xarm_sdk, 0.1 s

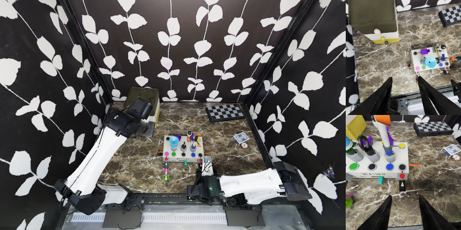R 132 -107 126, 76 -6 -65, -4 -100 5, 54. L 258 186 317, 49 -9 -87, -18 -98 0, 54. Camera -118 68 886, 63 -1 -77, 0 -100 1
right.set_servo_cartesian([132.1, -106.9, 126.0, 175.7, -49.6, 1.0])
right.set_gripper_position(497)
left.set_servo_cartesian([258.3, 185.6, 316.8, 179.7, -30.0, -10.0])
left.set_gripper_position(497)

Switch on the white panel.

right.set_servo_cartesian([128.9, -95.1, 125.9, 180.2, -49.6, -2.3])
right.set_gripper_position(505)
left.set_servo_cartesian([258.4, 185.5, 316.8, 179.7, -30.0, -10.0])
left.set_gripper_position(506)
